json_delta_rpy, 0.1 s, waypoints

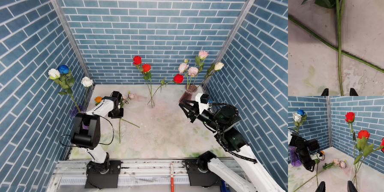R 215 -137 398, 67 74 0, 74 -67 0, 28. L 322 255 87, 16 0 -99, 3 -100 0, 26. Camera -145 73 876, 65 -2 -76, -1 -100 1

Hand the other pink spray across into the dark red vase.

{"right": {"position": {"x": -0.8, "y": 0.1, "z": 1.0}, "rotation": {"roll": 0.2, "pitch": -0.3, "yaw": -0.3}}, "left": {"position": {"x": 7.5, "y": -1.2, "z": -33.1}, "rotation": {"roll": 0.1, "pitch": 0.1, "yaw": -0.1}, "grip": 0.29}}
